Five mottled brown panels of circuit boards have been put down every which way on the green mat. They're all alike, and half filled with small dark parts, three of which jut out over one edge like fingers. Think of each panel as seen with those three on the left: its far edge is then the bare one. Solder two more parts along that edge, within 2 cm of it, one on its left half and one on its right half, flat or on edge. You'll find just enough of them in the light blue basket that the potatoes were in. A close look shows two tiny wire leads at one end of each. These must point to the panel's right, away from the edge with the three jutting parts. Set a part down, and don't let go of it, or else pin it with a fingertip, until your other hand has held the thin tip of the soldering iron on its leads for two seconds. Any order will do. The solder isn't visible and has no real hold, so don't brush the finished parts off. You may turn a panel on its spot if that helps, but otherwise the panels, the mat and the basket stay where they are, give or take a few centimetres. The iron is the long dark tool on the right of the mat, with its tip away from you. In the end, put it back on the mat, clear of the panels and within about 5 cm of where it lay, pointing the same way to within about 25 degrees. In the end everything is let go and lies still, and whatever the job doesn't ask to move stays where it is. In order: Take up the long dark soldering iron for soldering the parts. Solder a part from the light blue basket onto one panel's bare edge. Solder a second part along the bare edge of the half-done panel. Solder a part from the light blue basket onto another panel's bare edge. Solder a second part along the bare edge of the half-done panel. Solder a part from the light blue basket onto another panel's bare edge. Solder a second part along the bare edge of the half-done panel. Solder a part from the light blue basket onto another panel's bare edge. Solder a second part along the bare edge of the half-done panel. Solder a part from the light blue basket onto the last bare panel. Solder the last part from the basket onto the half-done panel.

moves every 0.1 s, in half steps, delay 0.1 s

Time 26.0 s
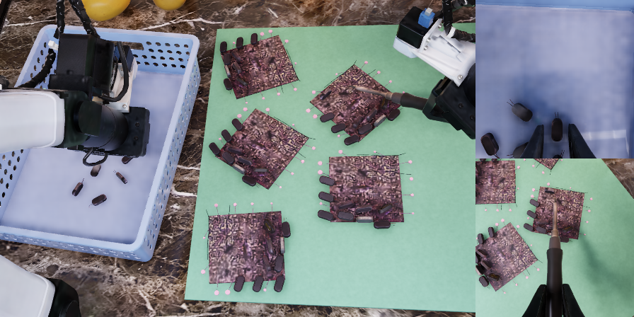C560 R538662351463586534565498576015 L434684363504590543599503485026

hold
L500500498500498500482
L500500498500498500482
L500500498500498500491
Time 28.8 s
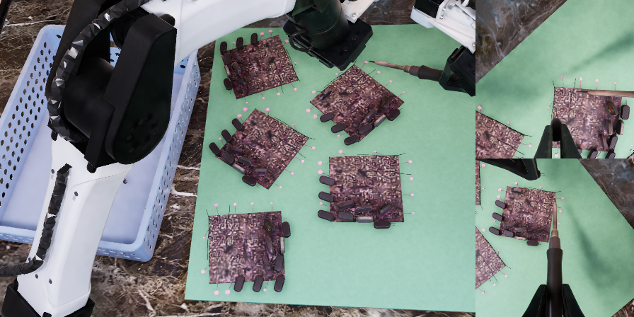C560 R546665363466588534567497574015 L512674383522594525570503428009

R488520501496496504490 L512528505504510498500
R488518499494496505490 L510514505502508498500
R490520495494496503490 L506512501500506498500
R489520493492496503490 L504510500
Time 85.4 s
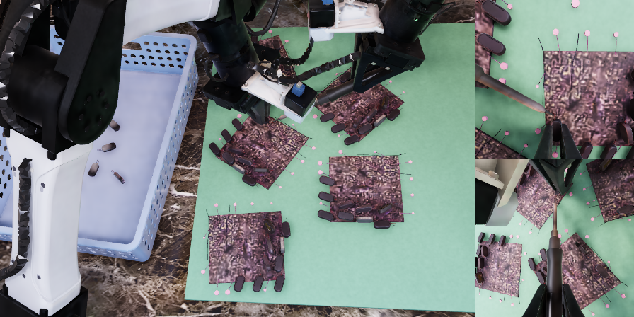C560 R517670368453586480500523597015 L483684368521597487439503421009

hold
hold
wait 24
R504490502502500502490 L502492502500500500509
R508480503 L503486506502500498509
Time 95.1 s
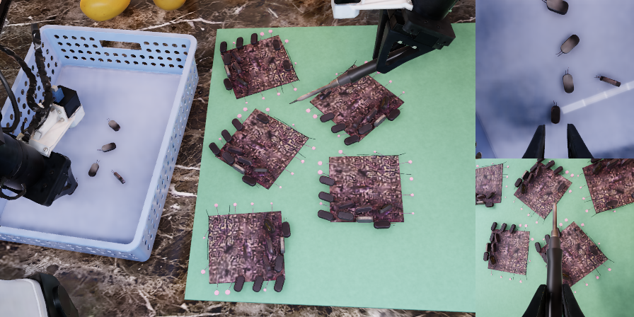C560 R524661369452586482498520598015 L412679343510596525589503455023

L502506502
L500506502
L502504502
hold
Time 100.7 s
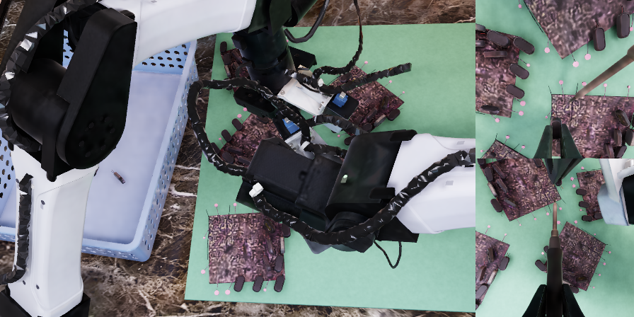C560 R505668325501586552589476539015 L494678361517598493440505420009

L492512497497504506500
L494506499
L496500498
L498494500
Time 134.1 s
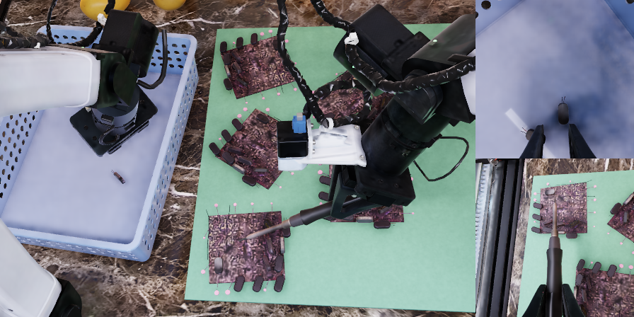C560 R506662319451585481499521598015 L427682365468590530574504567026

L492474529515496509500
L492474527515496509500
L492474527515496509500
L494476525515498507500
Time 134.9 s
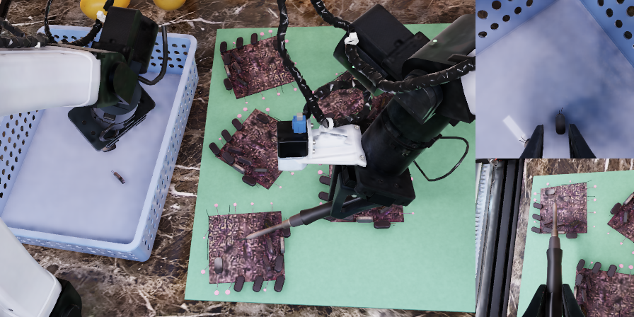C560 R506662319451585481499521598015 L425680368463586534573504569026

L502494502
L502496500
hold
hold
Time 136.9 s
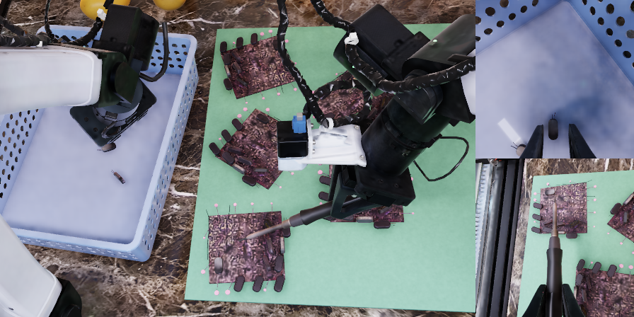C560 R506662319451585481499521598015 L425681369464586537572501569026

L501526488
L501528488
L501528486
L501522488
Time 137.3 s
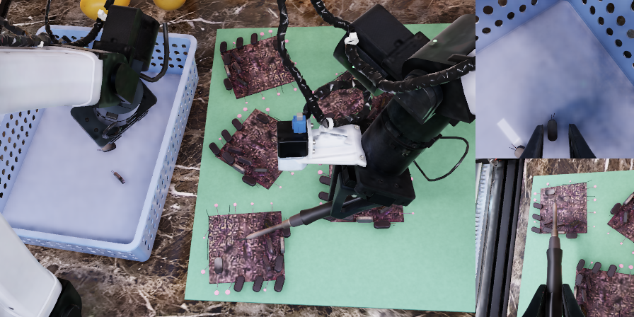C560 R506662319451585481499521598015 L425682369464586537572501569026

L501512494
hold
hold
hold
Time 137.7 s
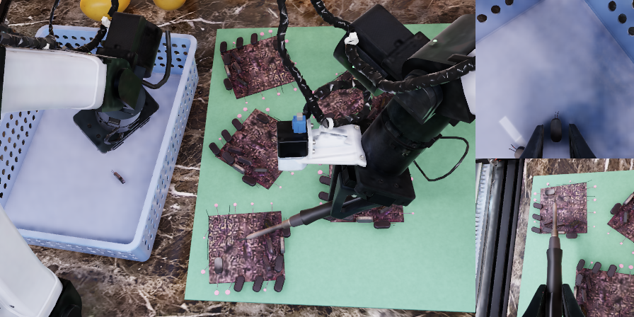C560 R506662319451585481499521598015 L426684368464586535572502569026

hold
hold
L500500498500500502481
L500500498500500502481
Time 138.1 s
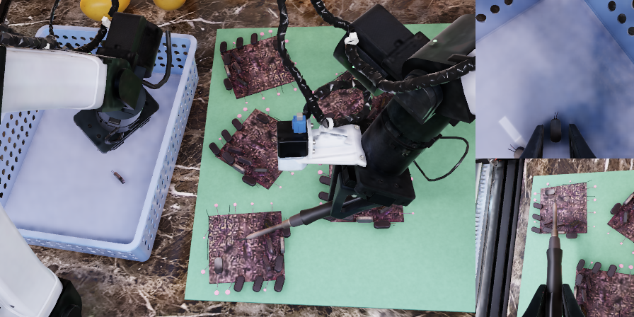C560 R506662319451585481499521598015 L426684368464586535572502569021

L498500498500500500491
hold
L496498500
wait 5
L500490500
L500482500
L500444500
L500406502
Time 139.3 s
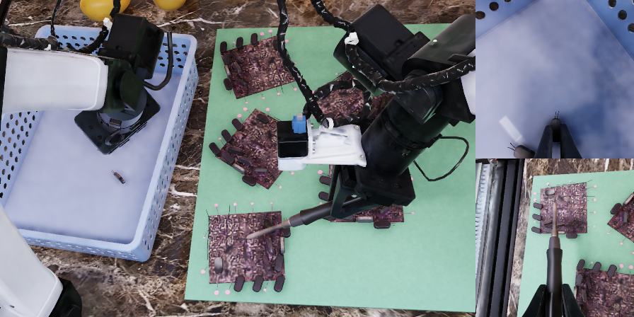C560 R506662319451585481499521598015 L426684367464587534572503569009

L506370501504504500500
L512356495502506500500
R500500504 L532392453494520501500
R499500506500502500490 L555430419488534501500
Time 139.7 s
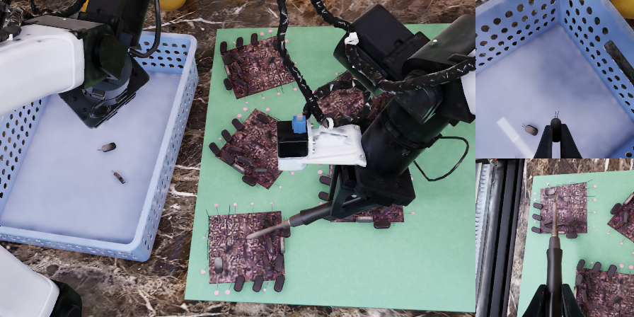C560 R506662319451585481499521598015 L427665369466585540573498568009

R493500515500506500490 L580470383484548501500
R490502521498510498490 L591492366482554502500
R486504529498514498490 L594502361482554502500
R485510535496516496490 L595502365484554499500
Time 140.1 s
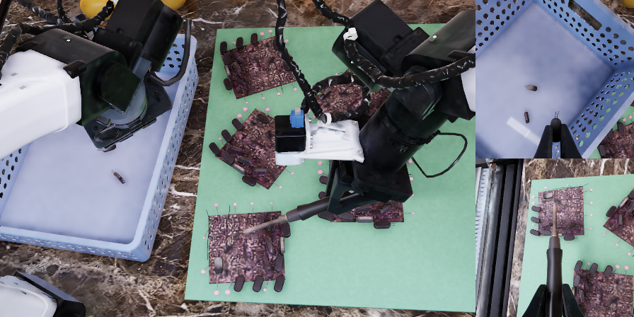C560 R505661321450585482501521598015 L441659353477587544588500547009

R483516536496518496490 L593514370486550499500
R481520536498518496490 L589528370488548499500
R482524528498516496490 L573562387488540501500
R484528521500512496490 L558586407490532501500
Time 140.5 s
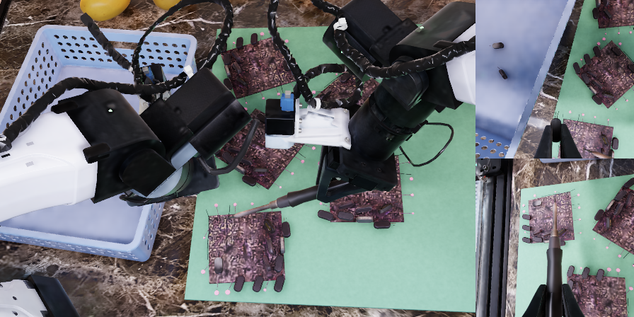C560 R502662325449585484508523597015 L459662332492589544599502514009

R487530515502510496490 L538592447494516499500
R489530511502506496490 L528586477497506494500
R491528507 L524554498501498488500
R494530501 L524530504503498488500
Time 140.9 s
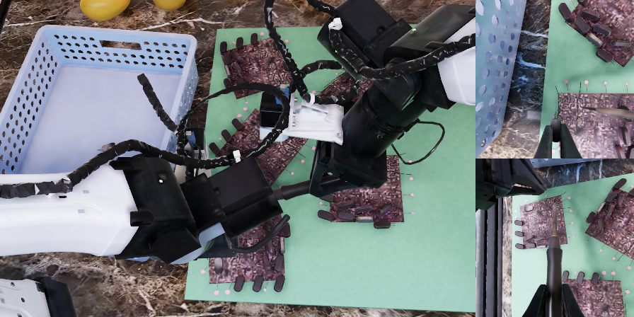C560 R500663327448585486512523596015 L462677322493591540600508501009

R498528498 L523508506503498488500
R500524498 L516502505501498492500
R502524498 L508500501
R502524496 L504502500
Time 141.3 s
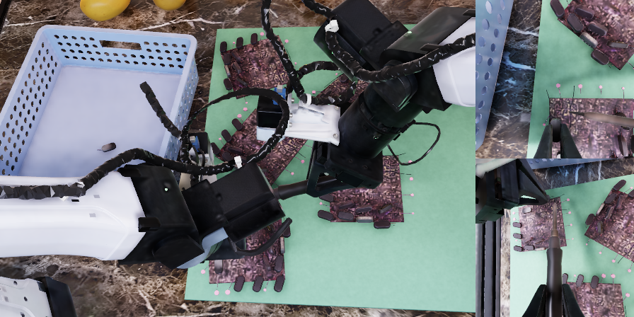C560 R499664328448584486512523596015 L465679323497591542600503502009

R502524496
R504522496
R504516498
R502508500
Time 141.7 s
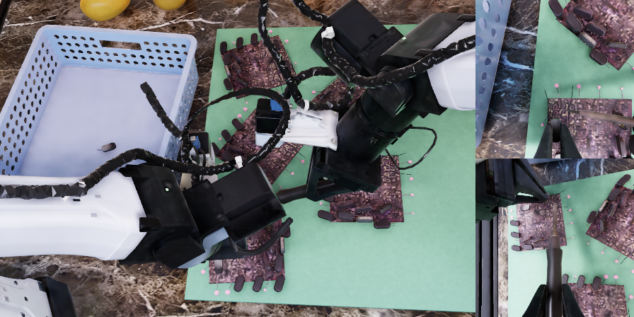C560 R500666327450585486513523596015 L465680323497591542600502502009

hold
hold
hold
hold
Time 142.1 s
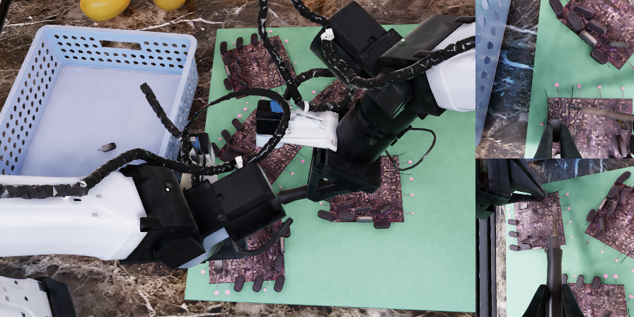C560 R500667327450586486513523596015 L465680323497591541600502503009

L500500500
L502502500
R500502498 L502510500
R498504496 L504516502
R498506496 L504518502
R496506496 L502518500
R496504498 L498514500
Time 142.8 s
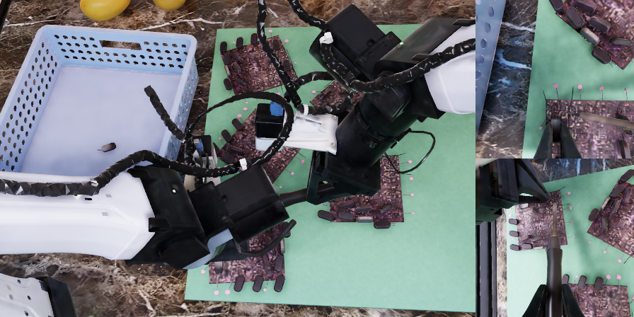C560 R499668327451586486513523596015 L465682323496591541600503503009

R494504501 L498510498
R496502500 L496508498
L496508496
L496506498
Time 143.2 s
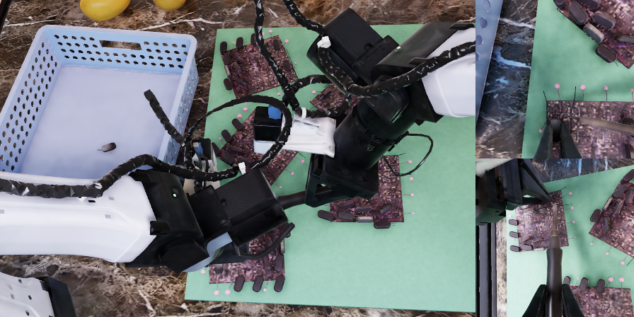C560 R499668326451586486513524596015 L465683323497591541600503503009

L498504498
L498504498
L498504498
L498504498
L498504498
L498504498
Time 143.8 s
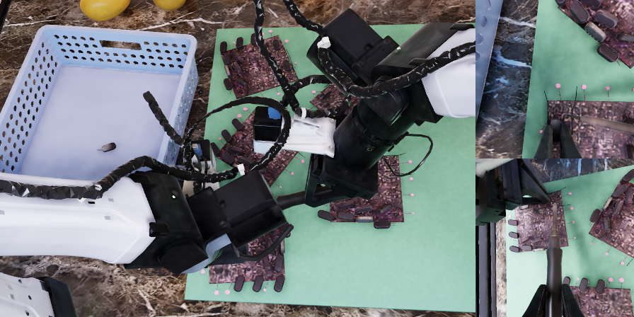C560 R499669326450586486513523596015 L465683323497591541600502503009

L498504498
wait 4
L498504498
R498502500 L498502498
R496504498 L498502498
R492508497 L498502498
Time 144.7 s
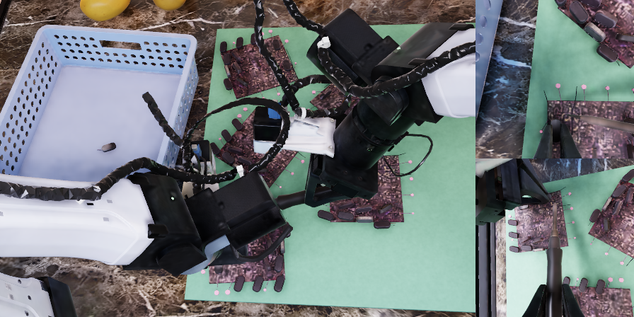C560 R499669326450586486513523596015 L465684323497591542600502503009

R488514495 L498502498
R490514495 L498502498
R492512497 L498502498
R496506500 L498502498
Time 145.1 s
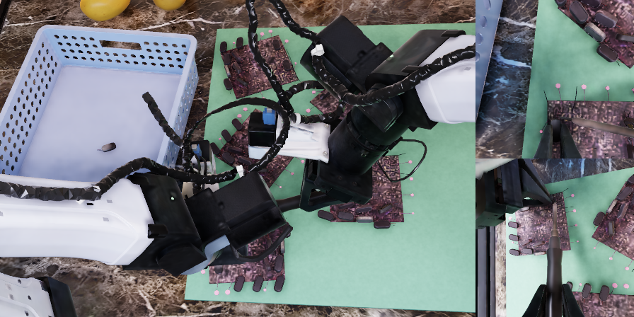C560 R497670325451586486513523596015 L465684323497591542600502503009

R498504502 L498502498
L498502498
L498502498
L498502498
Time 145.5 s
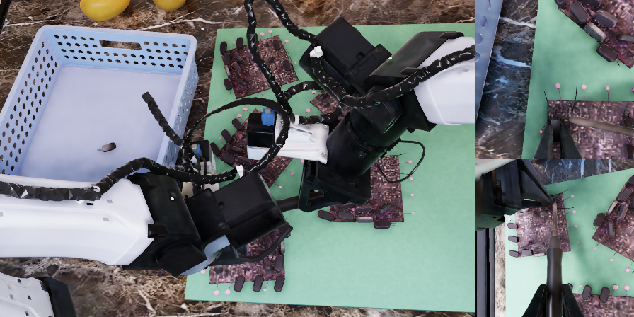C560 R497670325450586486513523596015 L465684323497591542600502503009

L498502498
L498502498
L498502498
L498502498
L498502498
L498502498
L496502498
L498502498
L498502498
L498502498
L498502498
L498502498
L498502498
L498502498
L498502498
L498502498
L498502498
L498502498
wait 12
R504492502 L502496500500500500509
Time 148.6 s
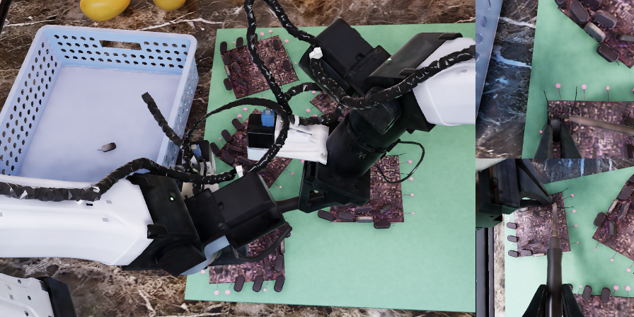C560 R497671325450586486513523596015 L465684323497591542600502503009

R508484501502500502490 L506492501502500498509
R520470500504500504490 L508486503504500496512
R532456499504500504490 L506482505504500496507
R540448499504498504490 L509476507505500492507
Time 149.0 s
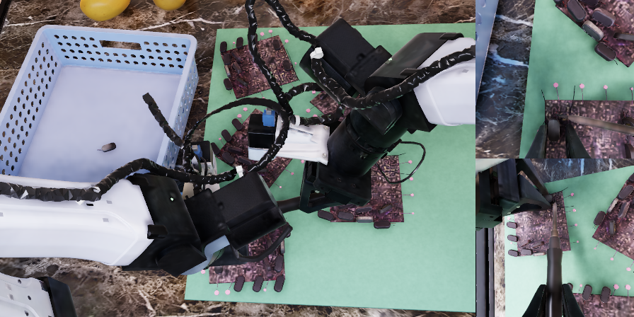C560 R498670325451586486513523596015 L465684322498591541600501502021

R542446498504498504490 L513466511507500489500
R531460491 L517458515511498485500
R521470488 L519452516513498483500
R513478489 L502434528509478487500
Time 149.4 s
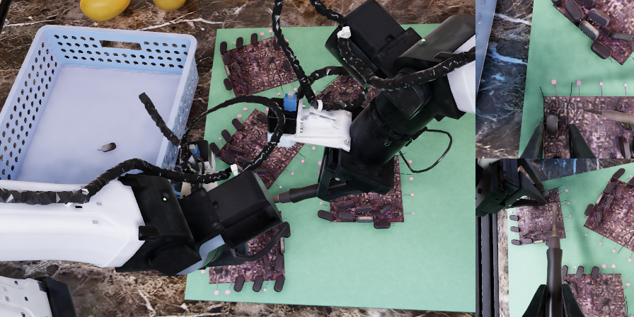C560 R503665326450586489515521597015 L466682322502591541600497502026

R509482491 L485416539505460492500
R505480494 L455382564499426494500
R503480494 L432358578495404494500
R503480494 L405372584490388497500
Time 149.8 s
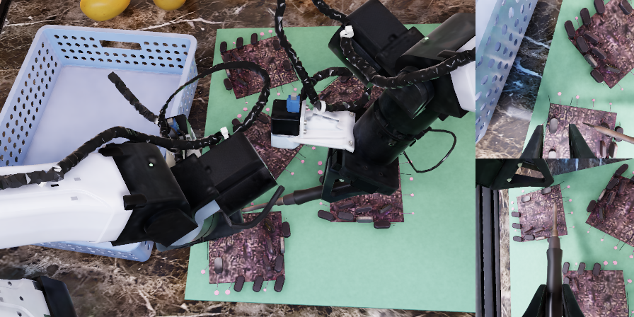C560 R504665326451586488514522597015 L463672328496592540597493525026

R501480494503496506490 L386402574484382499500
R502482496 L379478563478382500500
R500488496 L383530558478382496500
R500496496 L393568563483382489500
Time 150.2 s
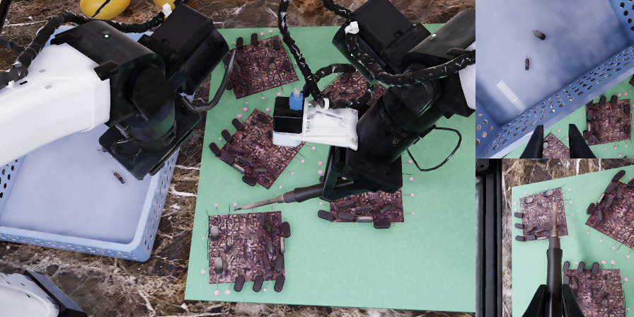C560 R504663326449585489513520597015 L447661343478595522563496578026

L404582577491382485500
L425568589505388484500
L438552594513394483500
L463522580517422488500
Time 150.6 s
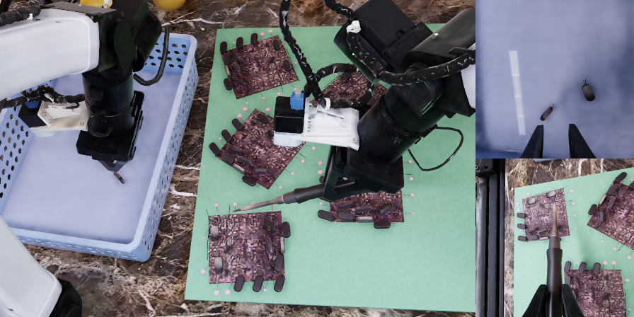C560 R504662325449585488512521597015 L429678350477597493505509599026

L479502562515448493500
L493488541514472497500
L500482528510486501500
L498482522508492503500
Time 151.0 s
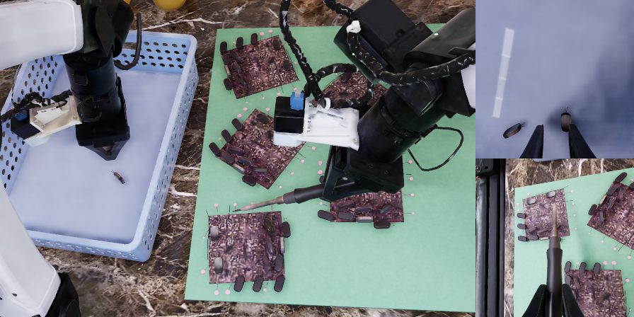C560 R504662325449585488512521597015 L426682356484598491479506598026

L496480520508494503500
L496480520508496503500
L496480520508496503500
L495482516506498503500
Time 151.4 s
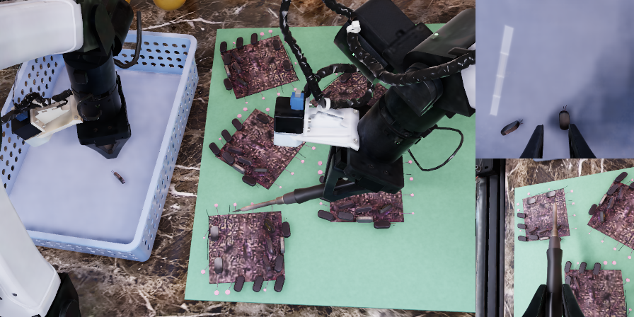C560 R504662325449585488512521597015 L426681357484598492477505597026

L495488510
L494492501
L494494499
L494496497
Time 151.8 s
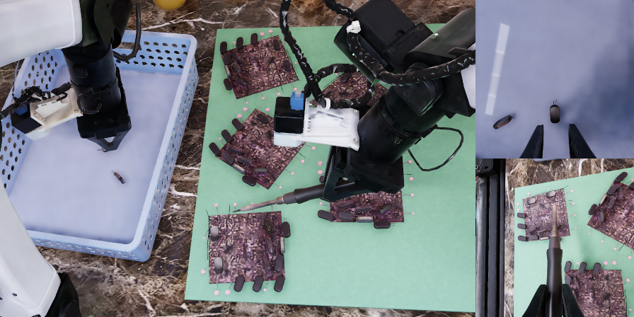C560 R504662325449585488512521597015 L426680359484599494476502597026

L496496498
L498496500
hold
hold
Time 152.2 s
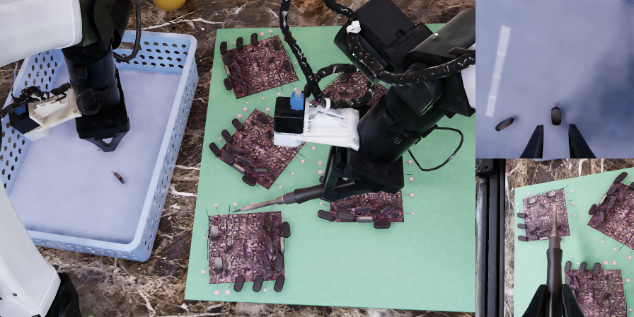C560 R504662325449585488512521597015 L426680359483598493476503597026

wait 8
L500506500500498500500
L502512500500496500500
L502522500
L502532500
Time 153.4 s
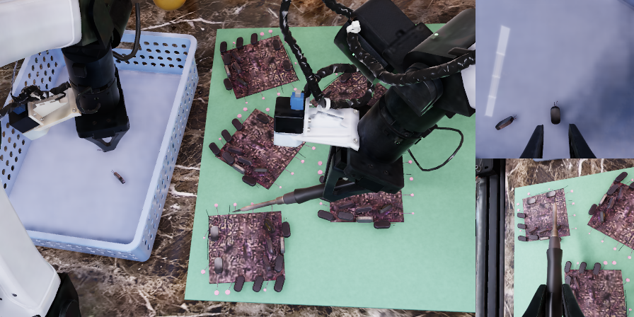C560 R504662325449585488512521597015 L426680359483598494476502597026

L502534498
L501536494
L499534492496496500500
L499530490494496501500
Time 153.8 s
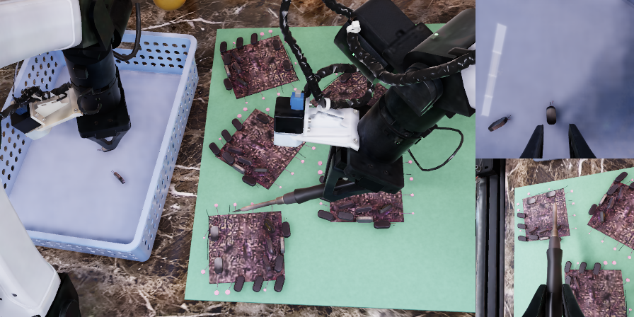C560 R504662325449585488512521597015 L426680360483598496475500597026

L499528488494496501500
L501528488494498501500
L499528488494498501500
L499524490494498501500
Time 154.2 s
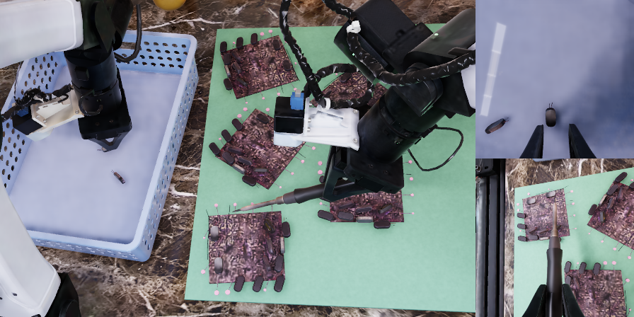C560 R504662325449585488512521597015 L426682360483598495475500597026

L502512496
L502504500
hold
hold
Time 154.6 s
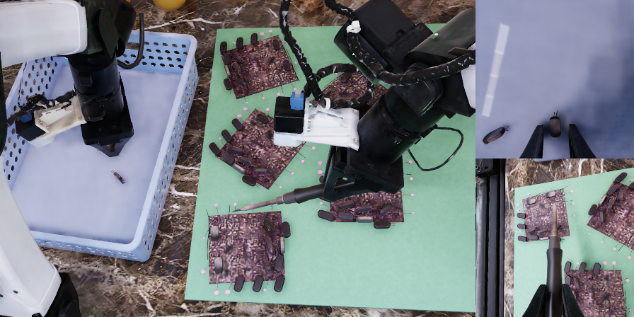C560 R504662325449585488512521597015 L426684359483598494474502596026

hold
hold
L502500498500500500481
L502500498500500500481
L500498498500500500491
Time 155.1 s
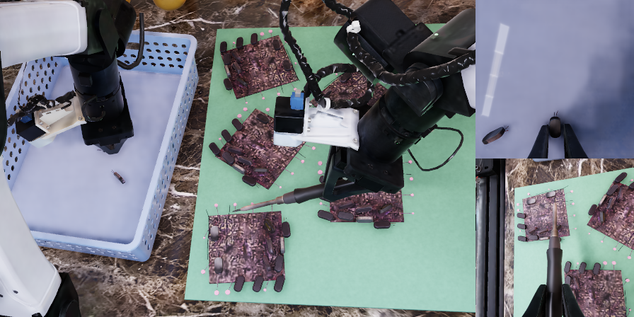C560 R504662325449585488512521597015 L426684359483598493474502596013

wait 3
L500494500
L500490502
L500472502
L500454502500502500500
L500430504502522498500
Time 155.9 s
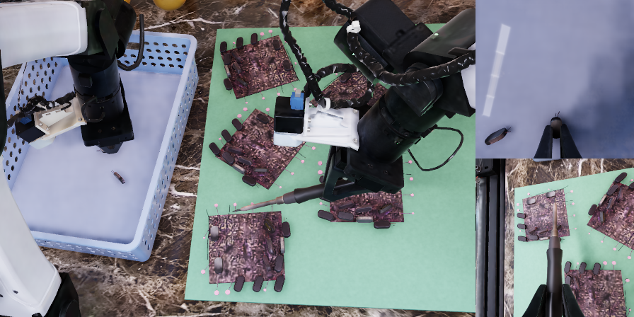C560 R504662325449585488512521597015 L426684358483598492473503596009

L501412508504542498500
L506404503502576498500
L512406499498602498500
R500494500 L538414495496622498500
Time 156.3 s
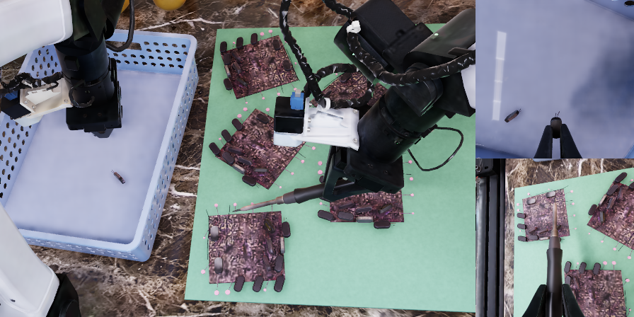C560 R504662325449585488512521597015 L426673359483599498493501600009

R500486500 L565418490496634498500
R502478500500502500490 L595436488496638498500
R506468497500504500490 L613450486496640498500
R510456499502508500490 L619468486496638498500
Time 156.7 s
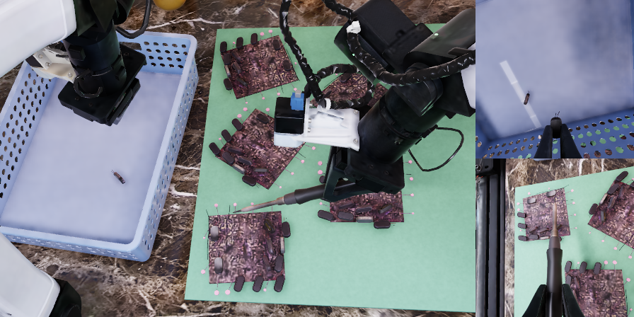C560 R505662325449585487512522597015 L436662358485599507554502584009

R512446499504512502490 L622478489498636496500
R534448495510528501490 L624480491499634494500
R553458491514542499490 L626482495499634494500
R577476485514556497490 L630486499499636494500
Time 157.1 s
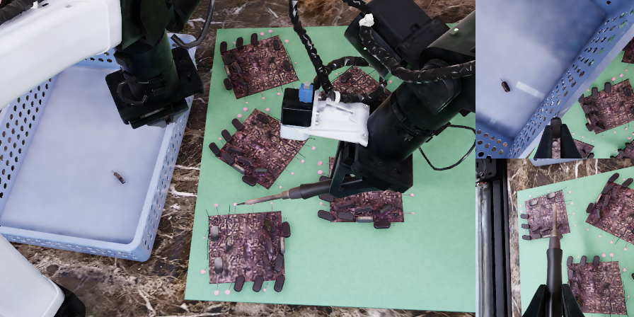C560 R507657323448585492519520596015 L454660354492599510595505532009

R583488489516564495490 L632492499500636496500
R588492496518572494490 L632498497500636496500
R592492500519578492490 L634500494500636496500
R585498507519578492490 L634514492500638496500
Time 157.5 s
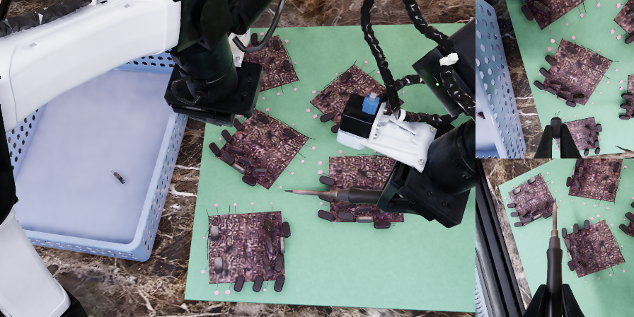C560 R521656318451586513546513588015 L474660352499599510594504466009

R575504512519574490490 L634528490500638496500
R561518513515568491490 L632544489500638496500
R551522512515562491490 L636550490499638494500
R534528517514546495490 L622552493501626492500
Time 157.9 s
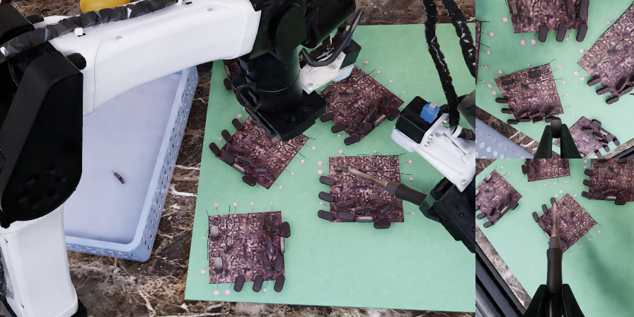C560 R532659316463587533573505568015 L493667349502600505552504415009

R516530523514534499490 L608554497501614490500
R502526528512522501490 L574548502501580490500
R494520527512514503490 L553544505503554490500
R488508527512510503490 L537528507503530490500
